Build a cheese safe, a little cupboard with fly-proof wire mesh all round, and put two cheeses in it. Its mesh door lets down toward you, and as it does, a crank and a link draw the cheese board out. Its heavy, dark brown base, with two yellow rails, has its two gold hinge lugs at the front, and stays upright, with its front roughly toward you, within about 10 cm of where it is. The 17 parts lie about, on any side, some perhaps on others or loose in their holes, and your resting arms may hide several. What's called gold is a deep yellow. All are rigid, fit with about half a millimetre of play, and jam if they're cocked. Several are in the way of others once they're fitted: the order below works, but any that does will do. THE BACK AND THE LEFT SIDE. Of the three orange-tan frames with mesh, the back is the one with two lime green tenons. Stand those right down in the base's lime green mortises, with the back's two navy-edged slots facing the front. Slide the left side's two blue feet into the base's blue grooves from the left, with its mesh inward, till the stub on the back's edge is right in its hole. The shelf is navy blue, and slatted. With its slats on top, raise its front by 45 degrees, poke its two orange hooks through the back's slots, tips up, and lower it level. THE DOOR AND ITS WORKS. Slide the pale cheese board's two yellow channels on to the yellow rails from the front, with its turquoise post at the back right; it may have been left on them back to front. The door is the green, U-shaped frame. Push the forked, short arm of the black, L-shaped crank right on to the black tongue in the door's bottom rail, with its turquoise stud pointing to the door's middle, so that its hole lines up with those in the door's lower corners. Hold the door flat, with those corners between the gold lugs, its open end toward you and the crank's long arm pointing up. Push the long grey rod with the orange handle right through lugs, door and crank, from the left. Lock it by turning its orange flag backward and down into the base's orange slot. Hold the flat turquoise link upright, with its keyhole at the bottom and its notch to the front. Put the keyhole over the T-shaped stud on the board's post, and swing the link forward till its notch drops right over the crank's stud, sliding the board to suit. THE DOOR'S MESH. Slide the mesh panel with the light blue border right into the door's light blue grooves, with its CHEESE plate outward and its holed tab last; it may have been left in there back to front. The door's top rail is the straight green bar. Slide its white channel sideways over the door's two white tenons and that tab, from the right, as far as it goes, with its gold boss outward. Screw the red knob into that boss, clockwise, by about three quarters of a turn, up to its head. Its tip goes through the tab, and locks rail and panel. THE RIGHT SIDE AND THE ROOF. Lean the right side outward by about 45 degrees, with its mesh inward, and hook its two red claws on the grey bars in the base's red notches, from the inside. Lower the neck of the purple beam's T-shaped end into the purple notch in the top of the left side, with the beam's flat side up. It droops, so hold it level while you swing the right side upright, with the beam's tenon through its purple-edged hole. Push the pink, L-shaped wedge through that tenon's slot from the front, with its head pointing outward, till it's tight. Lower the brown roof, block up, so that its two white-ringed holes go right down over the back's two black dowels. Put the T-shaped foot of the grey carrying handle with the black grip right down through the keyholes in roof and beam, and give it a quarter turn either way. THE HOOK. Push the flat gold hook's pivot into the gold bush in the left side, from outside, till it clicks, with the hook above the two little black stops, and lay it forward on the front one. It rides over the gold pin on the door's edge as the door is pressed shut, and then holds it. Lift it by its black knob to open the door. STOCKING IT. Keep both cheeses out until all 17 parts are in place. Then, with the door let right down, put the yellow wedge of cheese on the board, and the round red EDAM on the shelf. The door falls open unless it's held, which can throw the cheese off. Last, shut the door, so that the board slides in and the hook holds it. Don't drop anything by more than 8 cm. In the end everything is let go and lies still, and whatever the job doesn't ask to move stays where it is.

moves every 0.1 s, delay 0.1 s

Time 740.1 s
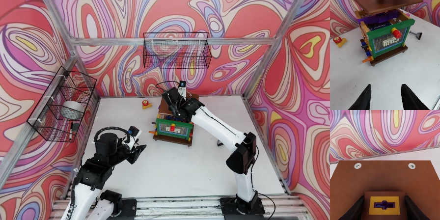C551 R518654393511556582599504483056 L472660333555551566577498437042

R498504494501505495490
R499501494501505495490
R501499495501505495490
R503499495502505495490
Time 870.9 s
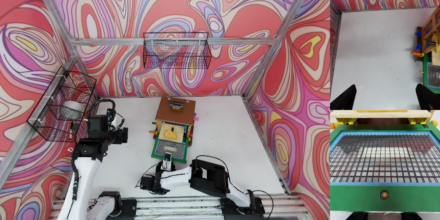C551 R503719337518544588598502479043 L442661349503572570600500496086

R501501499500500500495
R501501499500500500494
R501501499500500500494
R501501499500500500494
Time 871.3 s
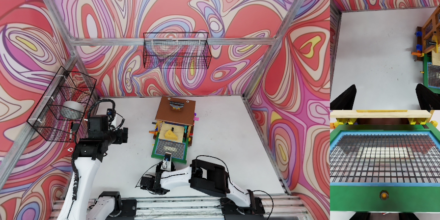C551 R503719337518544588598502479036 L442661349503572570600500496086

R501501499500500500494
R501501499500500500494
R501501499500500500494
R501501500500500500494
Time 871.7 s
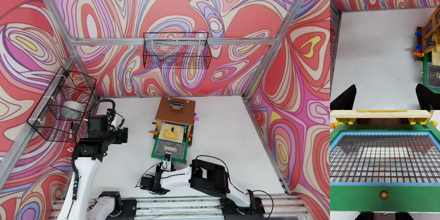C551 R503719337518544588598502479026 L442661349503572570600500496086

R501501500500500500494
R500501499500500500494
R500501499500500500494
R500501500500500500495
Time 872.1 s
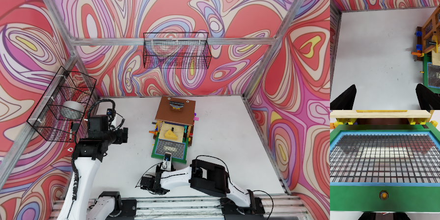C551 R503719337518544588598502479023 L442661349503572570600500496086

R501501500500500500507
hold
hold
hold
